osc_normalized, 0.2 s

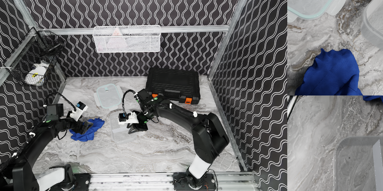R 210 7 156, -19 65 -74, 97 25 -2, 30. L 284 259 121, 56 -40 -72, -58 -82 1, 88. Camera -156 -72 869, 64 1 -77, -1 -100 -2

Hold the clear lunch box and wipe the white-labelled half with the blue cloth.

[0.000, 0.000, 0.000, -0.003, 0.000, 0.004, 0.36, 0.000, 0.000, 0.000, -0.002, 0.000, 0.005, -0.91]
